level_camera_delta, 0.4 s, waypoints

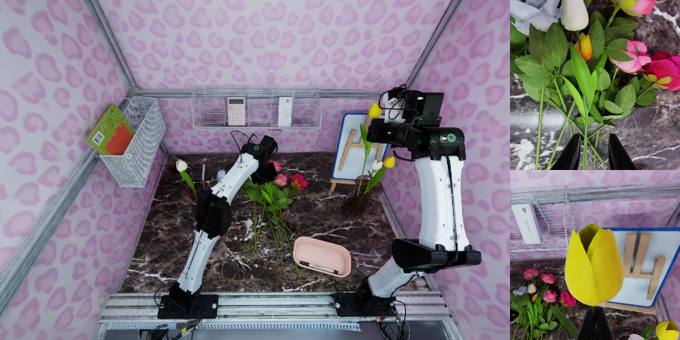R 367 437 527, -4 54 84, 100 10 -2, 1. L 47 748 549, 23 95 20, 94 -27 19, 27. Camera 885, -1 77 63, 100 1 0

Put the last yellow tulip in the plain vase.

R550465497536503489499 L497508493495499502501
